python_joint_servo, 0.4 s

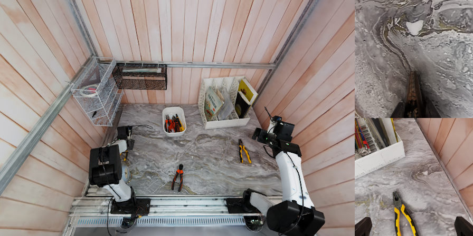R joints -19 62 58 -39 2 2, 303 -417 225, 68 -27 -68, -37 -93 0, 90. L joints 11 96 45 -7 -10 20, 365 407 18, 48 28 -83, -2 -94 -33, 22. Camera -121 73 892, 63 -1 -78, -1 -100 1
right.servo_j([-0.337, 1.080, 1.021, -0.673, 0.038, 0.027])
right.gripper.move(0.090)
left.servo_j([0.190, 1.679, 0.792, -0.118, -0.175, 0.353])
left.gripper.move(0.022)

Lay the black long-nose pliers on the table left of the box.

left.servo_j([0.189, 1.666, 0.795, -0.123, -0.174, 0.351])
left.gripper.move(0.034)
